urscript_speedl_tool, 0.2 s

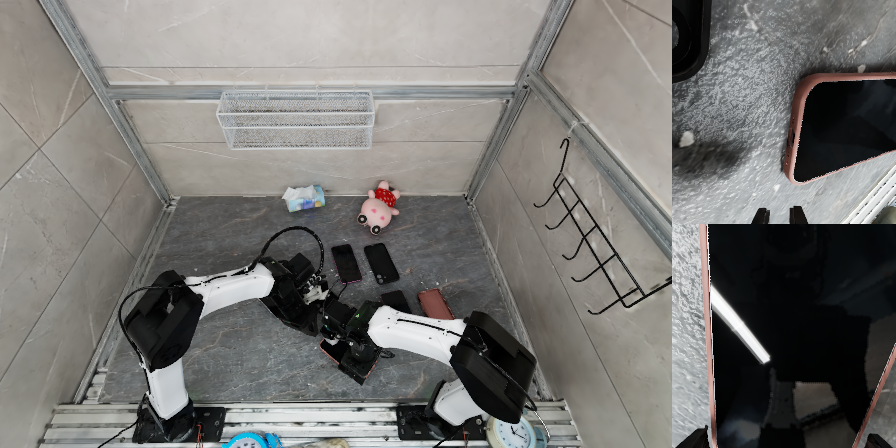R 69 858 248, 2 100 -2, 55 1 83, 72. L -63 844 323, 42 86 -29, 73 -51 -45, 12. Camera 888, 0 77 64, 100 0 0

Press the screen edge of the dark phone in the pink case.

speedl(in_tool([0.000, 0.000, 0.000, 0.00, 0.00, 0.00]), a=5) # right
rq_move(56) # right
speedl(in_tool([0.000, 0.000, 0.000, 0.00, 0.00, 0.00]), a=5) # left
rq_move(224) # left
